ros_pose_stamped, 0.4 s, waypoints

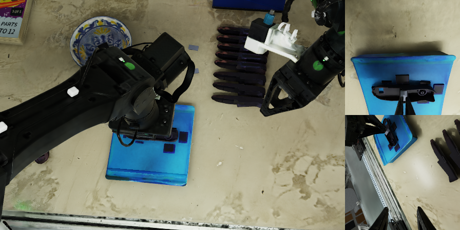R 255 -130 139, -34 56 -76, 59 -51 -63, 39. L 238 77 58, 1 -7 -100, -15 -99 7, 0. Camera 3 2 860, 31 4 -95, 1 -100 -4
right_pose: {position: {x: 0.2549, y: -0.1299, z: 0.1387}, orientation: {x: -0.866, y: -0.360, z: 0.054, w: 0.343}}
right_gripper: {position: 0.0393}
left_pose: {position: {x: 0.2382, y: 0.0773, z: 0.0584}, orientation: {x: 0.997, y: -0.073, z: 0.007, w: 0.037}}
left_gripper: {position: 0.0000}

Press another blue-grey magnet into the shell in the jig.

right_pose: {position: {x: 0.2549, y: -0.1297, z: 0.1388}, orientation: {x: -0.866, y: -0.360, z: 0.054, w: 0.344}}
right_gripper: {position: 0.0382}
left_pose: {position: {x: 0.2363, y: 0.0777, z: 0.0514}, orientation: {x: 0.997, y: -0.074, z: 0.004, w: 0.035}}
